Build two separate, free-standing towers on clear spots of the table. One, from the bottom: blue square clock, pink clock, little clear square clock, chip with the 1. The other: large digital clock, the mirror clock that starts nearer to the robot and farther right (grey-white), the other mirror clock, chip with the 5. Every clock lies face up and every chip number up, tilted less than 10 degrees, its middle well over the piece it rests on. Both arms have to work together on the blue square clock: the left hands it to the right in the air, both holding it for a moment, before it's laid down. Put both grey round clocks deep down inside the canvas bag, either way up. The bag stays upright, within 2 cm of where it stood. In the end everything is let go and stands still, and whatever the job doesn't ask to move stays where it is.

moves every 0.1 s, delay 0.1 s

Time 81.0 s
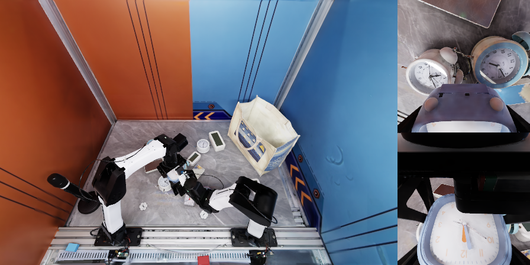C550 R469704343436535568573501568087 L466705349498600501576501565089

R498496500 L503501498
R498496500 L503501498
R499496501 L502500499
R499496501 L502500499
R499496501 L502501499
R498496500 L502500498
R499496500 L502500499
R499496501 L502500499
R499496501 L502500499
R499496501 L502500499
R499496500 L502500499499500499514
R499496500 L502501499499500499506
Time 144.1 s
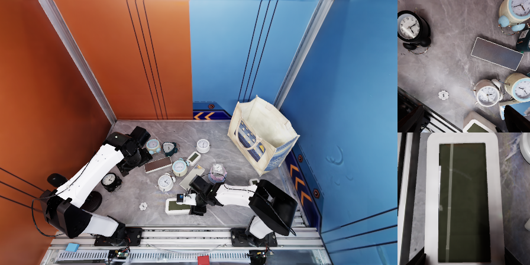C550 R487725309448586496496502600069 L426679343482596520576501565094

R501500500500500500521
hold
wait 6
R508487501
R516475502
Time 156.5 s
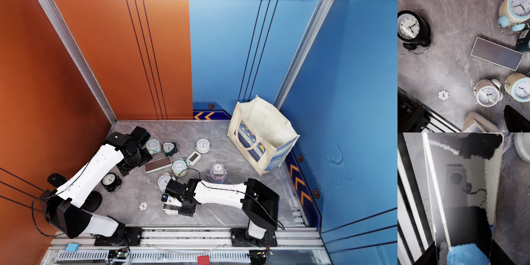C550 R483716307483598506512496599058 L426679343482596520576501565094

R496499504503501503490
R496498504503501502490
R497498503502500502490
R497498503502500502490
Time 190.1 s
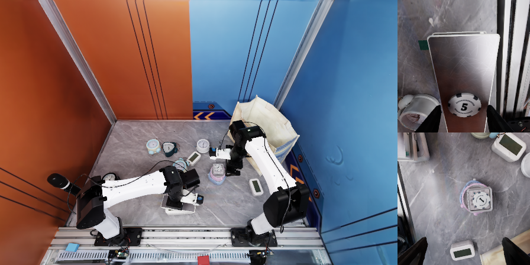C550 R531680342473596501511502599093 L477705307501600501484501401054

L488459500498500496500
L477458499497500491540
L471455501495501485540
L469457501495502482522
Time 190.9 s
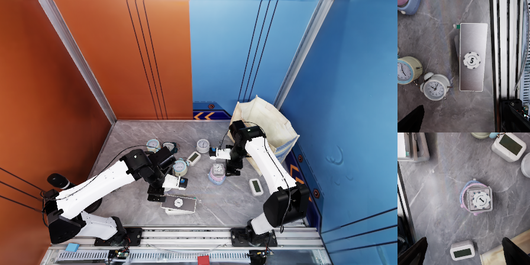C550 R531680342473596501511502599093 L467679311524597501488504401093

L501501493496504498500
L501501494497503498500
L500501495497502498500
L500501496
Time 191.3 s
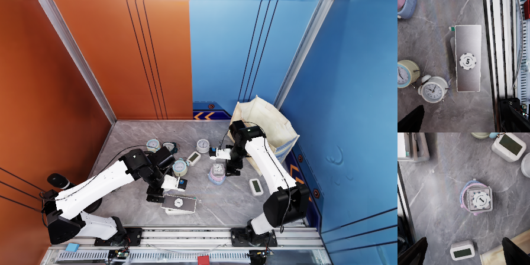C550 R531680342473596501511502599093 L467679310525597499485502401093

L499502498
L498502499
L498502499
hold
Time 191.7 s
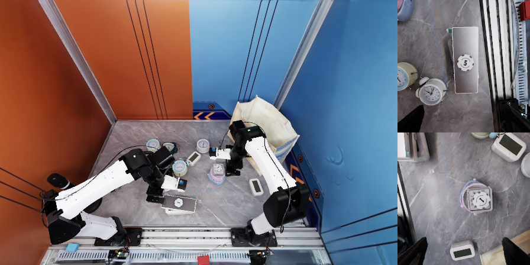C550 R531680342473596501511502599093 L467679309526596496484500401093

hold
hold
hold
hold
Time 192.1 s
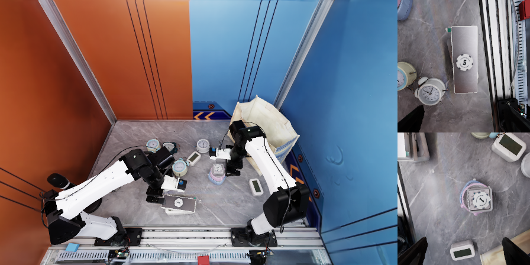C550 R531680342473596501511502599093 L467679309526597496484500401093

hold
hold
hold
hold
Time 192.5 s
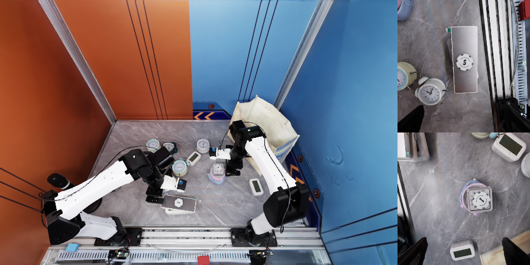C550 R531680342473596501511502599093 L467679309526596496484500401093

hold
hold
hold
hold
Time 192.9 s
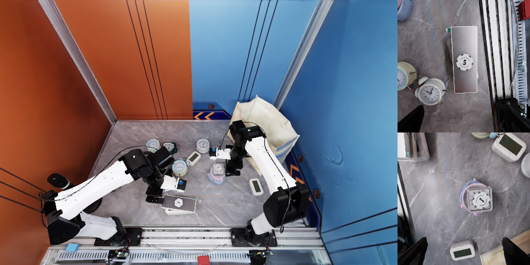C550 R531680342473596501511502599093 L467679309526596496484500401093

hold
hold
hold
hold
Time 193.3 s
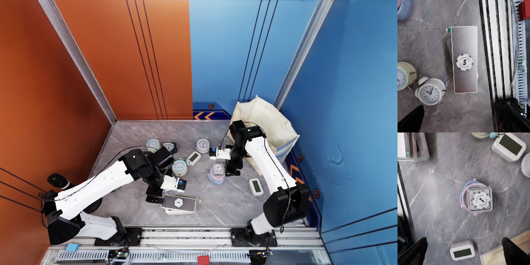C550 R531680342473596501511502599093 L467679309526596496484500401093

done
